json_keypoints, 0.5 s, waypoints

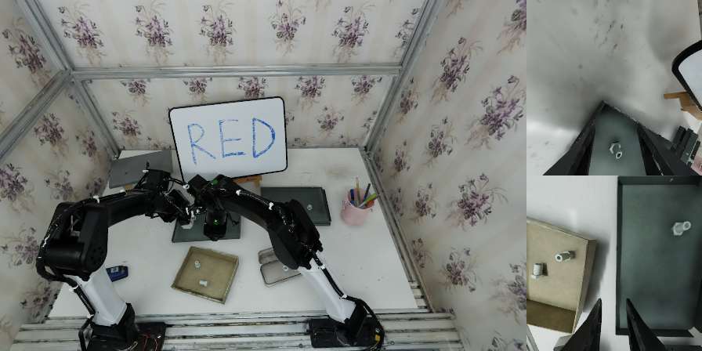R 284 82 68, -2 19 -98, 100 -1 -3, 28. L 409 213 37, 45 -23 -86, 55 -69 48, 50. Camera -146 -66 863, 65 -2 -76, -2 -100 0
{"right": {"points": [286.4, 59.0, 185.3, 259.8, 82.3, 68.2, 307.4, 81.8, 66.9]}, "left": {"points": [355.1, 241.6, 140.0, 428.6, 189.2, 53.5, 390.3, 237.7, 20.1]}}

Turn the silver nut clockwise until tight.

{"right": {"points": [286.4, 61.0, 184.1, 261.7, 85.6, 66.7, 309.9, 84.9, 66.3]}, "left": {"points": [362.8, 266.4, 146.9, 459.7, 224.6, 79.8, 421.9, 264.9, 36.8]}}
